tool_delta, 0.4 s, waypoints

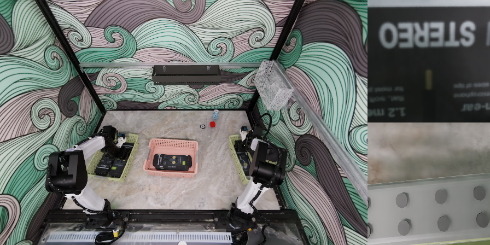R 359 857 535, -3 86 51, 100 1 4, 69. L -372 840 449, 11 98 15, 99 -9 -12, 79. Camera 883, 0 76 65, 100 1 0

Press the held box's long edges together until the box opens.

R498500503500504501501 L500500500500500500499
